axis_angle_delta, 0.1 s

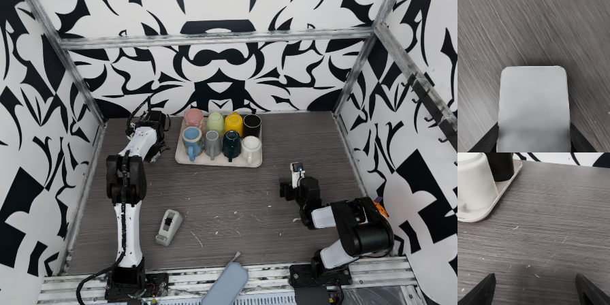R 349 -265 46, 87 9 -49, 14 -99 7, 83. L 511 320 42, 23 39 -89, 85 -52 -1, 65. Camera -161 16 983, 57 -3 -82, -6 -100 0

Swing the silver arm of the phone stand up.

right position: -0.6 2.8 1.6; rotation: 0.31 -0.45 0.84 8.8; gripper: 7.9
left position: -2.9 -1.8 4.0; rotation: -1.00 0.03 -0.04 9.3; gripper: 5.3
